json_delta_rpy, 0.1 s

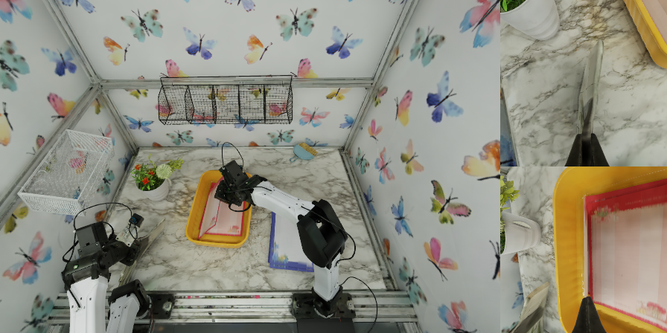R 347 48 153, 36 51 -78, -9 -82 -57, 1. L 169 326 148, 59 -5 -80, -37 -90 -22, 9. Camera -120 -65 901, 63 0 -77, -1 -100 -1

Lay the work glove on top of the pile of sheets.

{"right": {"position": {"x": 2.1, "y": -1.1, "z": -8.4}, "rotation": {"roll": -1.7, "pitch": 0.1, "yaw": 0.1}, "grip": 0.00}, "left": {"position": {"x": 0.1, "y": -4.1, "z": 13.3}, "rotation": {"roll": 0.2, "pitch": -0.3, "yaw": -1.2}, "grip": 0.00}}
